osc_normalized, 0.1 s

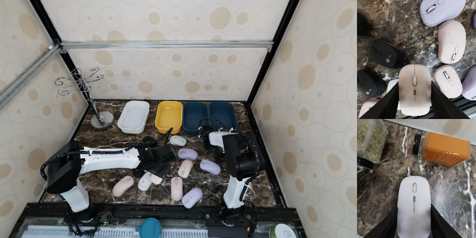R 290 -333 31, 13 -57 -81, -97 -26 2, 55. L 187 -1 70, 27 -13 -95, -43 -90 0, 54. Camera -167 -97 858, 66 2 -75, 2 -100 0

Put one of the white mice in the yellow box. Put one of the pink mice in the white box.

[0.107, 0.113, 0.101, 0.002, -0.033, 0.111, 0.08, 0.165, 0.071, 0.015, -0.018, -0.017, 0.035, 0.10]
